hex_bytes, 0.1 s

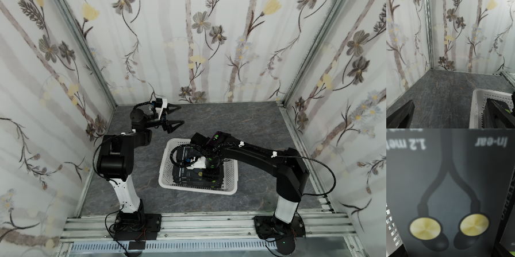R 61 771 347, -5 100 1, 11 0 99, 71. L -72 620 564, 98 -9 20, 20 -2 -98, 94. Camera 883, -1 79 61, 100 2 0

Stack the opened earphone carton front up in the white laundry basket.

8048078108057E87FE55E800800800800800800000
